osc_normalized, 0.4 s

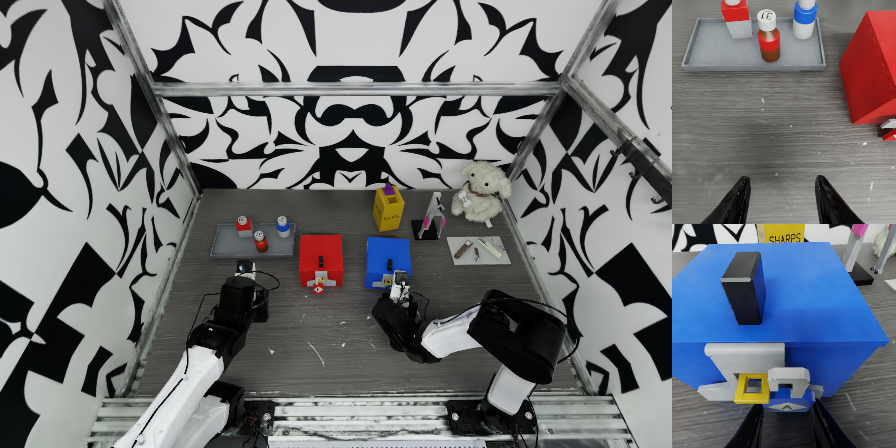R 310 -106 44, 90 -7 -42, -8 -100 -2, 31. L 262 274 110, 73 0 -68, 1 -100 0, 46. Camera -128 72 892, 63 -1 -78, -1 -100 1

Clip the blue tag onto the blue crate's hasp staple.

[0.011, 0.049, 0.004, 0.000, 0.000, 0.000, 0.41, 0.000, 0.000, 0.000, 0.000, 0.000, 0.000, -0.03]
